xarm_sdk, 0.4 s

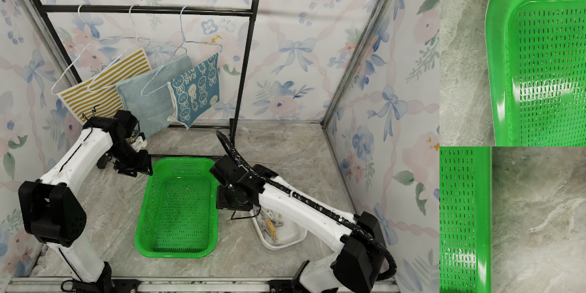R 228 -80 167, 28 17 -94, 1 -98 -17, 55. L 334 217 173, 4 -22 -97, -5 -97 22, 54. Camera -127 -46 882, 63 0 -77, 0 -100 1
right.set_servo_cartesian([227.9, -80.0, 166.9, -169.5, -16.4, -2.1])
right.set_gripper_position(505)
left.set_servo_cartesian([334.4, 217.5, 173.0, 167.4, -2.9, -2.4])
left.set_gripper_position(494)

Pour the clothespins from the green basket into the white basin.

right.set_servo_cartesian([198.3, -155.9, 175.7, -173.5, -21.9, 2.5])
right.set_gripper_position(508)
left.set_servo_cartesian([348.9, 216.7, 187.8, 164.9, -8.5, -2.1])
left.set_gripper_position(501)
